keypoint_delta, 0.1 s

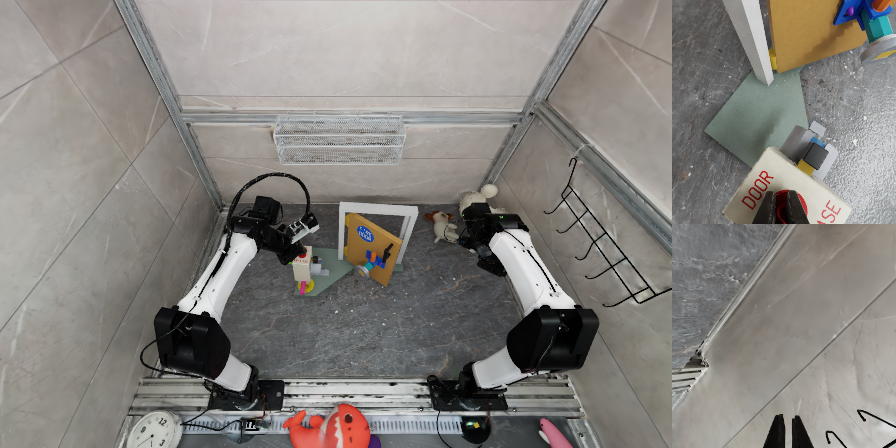R 492 658 405, 74 67 6, 48 -59 65, 7. L -100 674 462, 50 81 31, 50 2 -87, 6. Camera 901, 0 77 64, 100 0 0

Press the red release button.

R500500500502497503498502497 L500502499498501500502502492
